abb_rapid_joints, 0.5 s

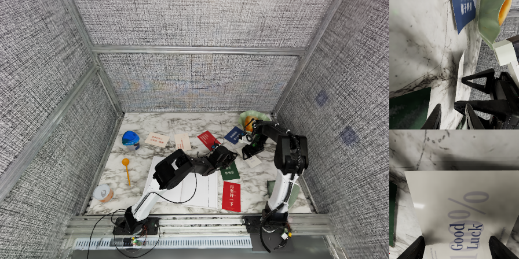R joints -3 119 86 -64 -10 -35, 357 -295 25, -11 17 -98, 50 -84 -20, 73. L joints -54 134 80 29 3 -88, 346 -204 39, 47 -77 -43, 22 -37 90, 28. Camera -141 52 868, 64 -2 -77, -2 -100 2
T_ROB_R: MoveAbsJ [-2.6,118.5,85.9,-64.1,-9.6,-34.6], vmax, fine, tool0;
T_ROB_R: g_MoveTo 72.8;
T_ROB_L: MoveAbsJ [-54.3,134.3,80.2,28.8,3.0,-88.4], vmax, fine, tool0;
T_ROB_L: g_MoveTo 28.4;

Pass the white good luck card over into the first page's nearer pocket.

T_ROB_R: MoveAbsJ [-4.9,123.2,90.4,-70.0,-14.5,-38.8], vmax, fine, tool0;
T_ROB_R: g_MoveTo 67.6;
T_ROB_L: MoveAbsJ [-54.4,137.5,83.4,27.8,3.1,-88.4], vmax, fine, tool0;
T_ROB_L: g_MoveTo 27.7;
